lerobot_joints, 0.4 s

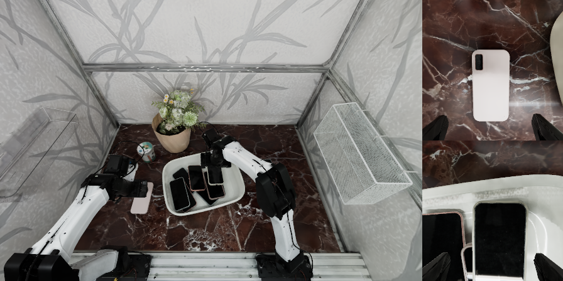R joints 34 123 102 -52 1 29, 404 -39 80, 26 14 -96, 9 -99 -12, 87. L joints -3 70 50 -52 -1 -2, 259 295 114, 33 1 -94, -1 -100 -1, 87. Camera -60 -28 847, 62 0 -78, 0 -100 0
{"right_j1.pos": 34.0, "right_j2.pos": 122.7, "right_j3.pos": 102.1, "right_j4.pos": -52.4, "right_j5.pos": 1.4, "right_j6.pos": 28.8, "right_grip.pos": 99, "left_j1.pos": -2.5, "left_j2.pos": 69.7, "left_j3.pos": 50.5, "left_j4.pos": -51.6, "left_j5.pos": -1.1, "left_j6.pos": -1.9, "left_grip.pos": 99}

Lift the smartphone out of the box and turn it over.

{"right_j1.pos": 33.5, "right_j2.pos": 124.7, "right_j3.pos": 100.9, "right_j4.pos": -51.1, "right_j5.pos": 1.4, "right_j6.pos": 28.9, "right_grip.pos": 100, "left_j1.pos": -2.5, "left_j2.pos": 69.7, "left_j3.pos": 50.5, "left_j4.pos": -51.6, "left_j5.pos": -1.1, "left_j6.pos": -1.9, "left_grip.pos": 100}
